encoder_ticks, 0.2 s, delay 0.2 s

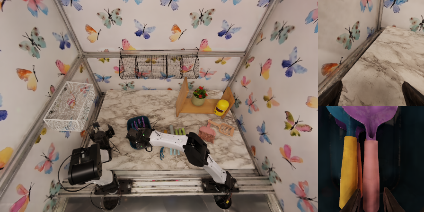R joints 67 133 111 -53 19 48, 244 140 61, 37 10 -92, 28 -96 1, 35. L joints 16 85 11 56 -10 -5, 325 425 101, 85 43 -30, 45 -89 2, 93. Camera -110 51 902, 62 -1 -79, -1 -100 0
2815,3558,3307,1441,2262,2589,35,2228,3020,2178,2690,1929,1988,93

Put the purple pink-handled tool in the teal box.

2817,3549,3400,1336,2265,2591,36,2228,3020,2178,2690,1929,1988,93
